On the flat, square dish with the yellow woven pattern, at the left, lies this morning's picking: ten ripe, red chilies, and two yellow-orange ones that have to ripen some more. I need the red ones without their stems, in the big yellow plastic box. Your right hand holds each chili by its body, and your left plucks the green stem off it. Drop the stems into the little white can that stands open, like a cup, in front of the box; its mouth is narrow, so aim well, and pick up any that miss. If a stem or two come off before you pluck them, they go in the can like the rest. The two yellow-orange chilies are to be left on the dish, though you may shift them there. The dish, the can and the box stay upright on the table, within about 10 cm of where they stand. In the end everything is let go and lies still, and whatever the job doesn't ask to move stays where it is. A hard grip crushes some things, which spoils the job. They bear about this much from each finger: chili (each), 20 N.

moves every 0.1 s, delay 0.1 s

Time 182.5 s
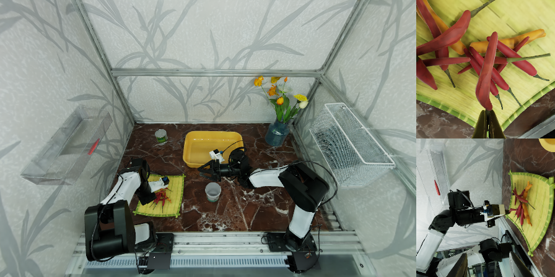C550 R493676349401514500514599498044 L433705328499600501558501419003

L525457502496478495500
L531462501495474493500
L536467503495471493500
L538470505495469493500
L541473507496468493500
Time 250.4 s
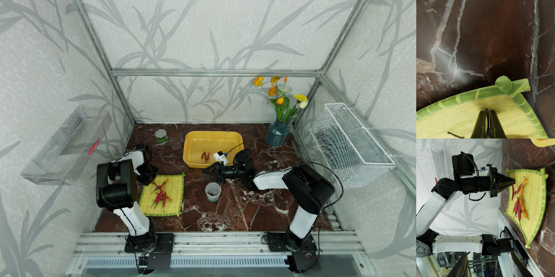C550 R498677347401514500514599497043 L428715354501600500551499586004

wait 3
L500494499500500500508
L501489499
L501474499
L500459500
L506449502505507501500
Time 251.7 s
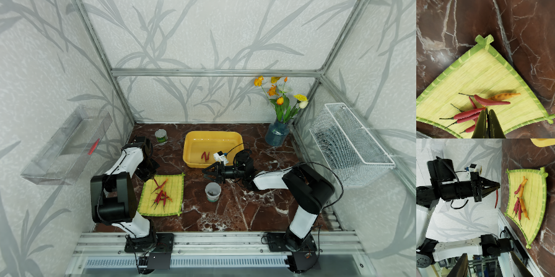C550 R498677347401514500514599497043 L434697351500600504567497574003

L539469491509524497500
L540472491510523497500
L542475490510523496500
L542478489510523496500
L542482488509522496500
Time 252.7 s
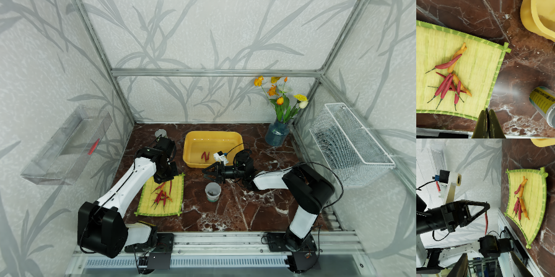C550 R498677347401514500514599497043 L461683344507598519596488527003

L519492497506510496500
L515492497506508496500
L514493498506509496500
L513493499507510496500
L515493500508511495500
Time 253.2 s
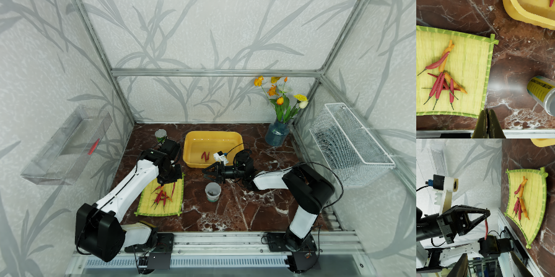C550 R498677347401514500514599497043 L466682342509598519598488515003

L515492501508512495500
L514492502508510495500
L512492504507507495500
L510493504506504495500
L508494504505503495500
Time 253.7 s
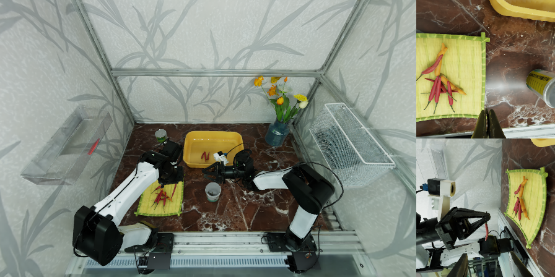C550 R498677347401514500514599497043 L468682341511597521599488505003

L508494503505502495500
L508494503505502495500
L508494503505502495500
L507494503504501495500
L505496503503501496500
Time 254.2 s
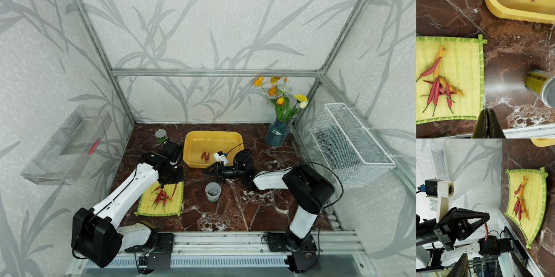C550 R498677347401514500514599497043 L469681341513596524599486503003

L503499502
hold
hold
hold
hold
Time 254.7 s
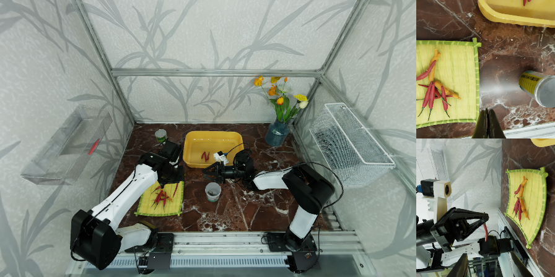C550 R498677347401514500514599497043 L470680342516595526598483502003

hold
R492501492502500500500
R485501483503500500500
R474502476504500500500
R469502475505501500500
R471501483505502501500
R468503490505503501500
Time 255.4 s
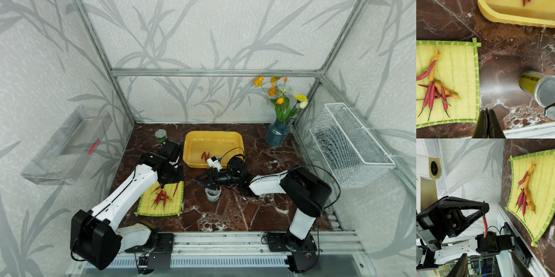C550 R490677336401514496514599501043 L470680342516595526598483501003

R463505496505504501500
R462505499505504501500
R464503501505504501500
R470502505504504501500
R473502507504503501500
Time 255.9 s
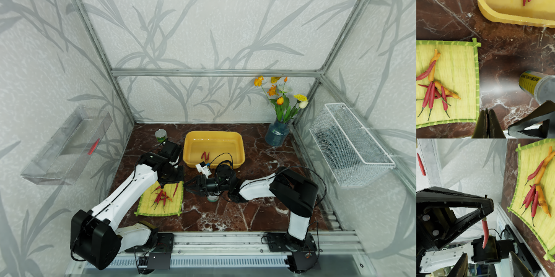C550 R477679331401515497514599505043 L470680342516595526598483501003

R477504507503503500500
R482506505502502500500
R484507505502502499500
R486507505
R486506505502502499500
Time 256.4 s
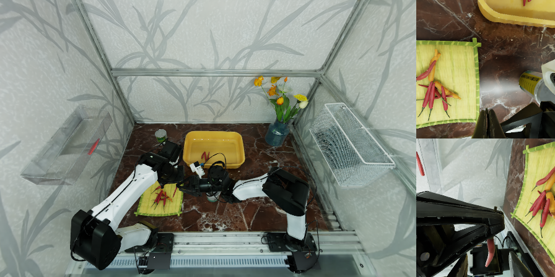C550 R470679331401514498514599508043 L470680342516595526599483501003

R486505506503502500500
R485504507503502500500
R486503508503502500500
R489501508502502501500
R492499509502502501500
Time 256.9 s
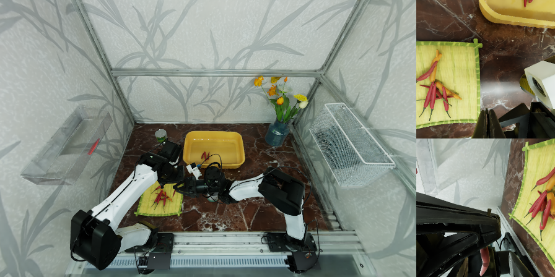C550 R467681330401515497515598510043 L470680342516595526599483502003

R493498509502503501500
R494498509502503501500
R494498509502503502463
R495497508501502502463
R497499505501501501481
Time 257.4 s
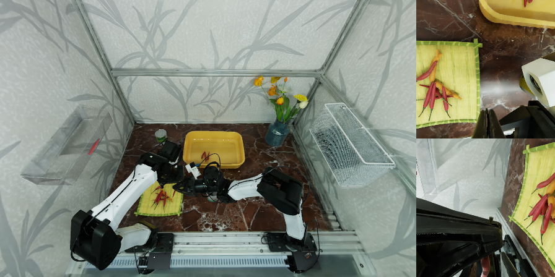C550 R466680331401515499515598511017 L470680342516595526599483502003

R500501502
hold
hold
hold
hold
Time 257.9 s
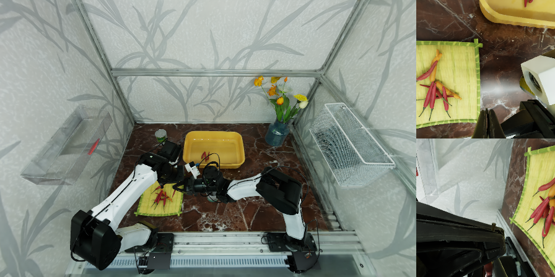C550 R465680332401514499514598511008 L470680342516595526599483502003

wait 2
L500500501498492498500
L500500502497485496500
L500500502493464490500
L501500502490445485500
L501500502487431481500
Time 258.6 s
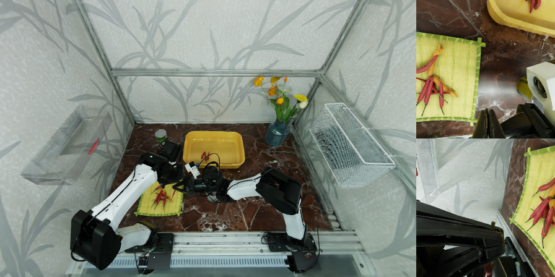C550 R465681332401514499514598511007 L469681342515595526596479520003

L501499502486424479500
L502499509490443484500
L503499516494464489500
L503497519497484494500
L500492523501495498500
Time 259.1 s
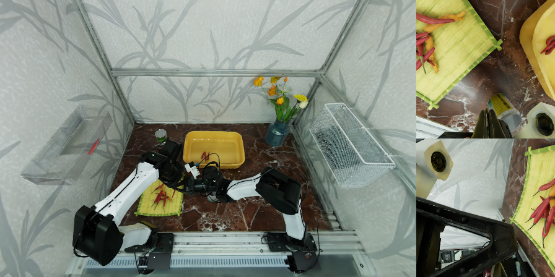C550 R465680332401514499514598511007 L470682343516596523559472576003

L498489523504500501500
L496483521506509503500
L494479519506516506500
L493482515506514505500
L494488510504509505500
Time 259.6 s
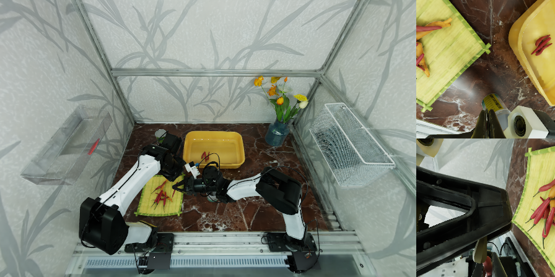C550 R465680332401514499514598511007 L471678349519595524563470572003

L494495505502504504500
L494496506502502503500
L495495507502501503500
L495495508503500502500
L496496507503499502500
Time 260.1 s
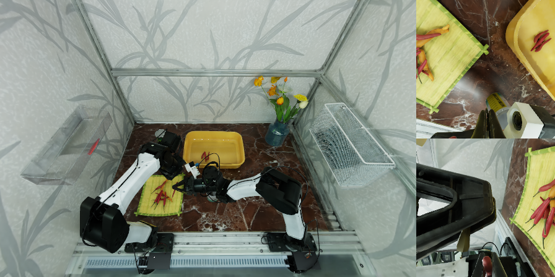C550 R465680332401514499514598511007 L471677349518596523568471567003

L496497505
L497498504
L498498504
L498499503
L499500502
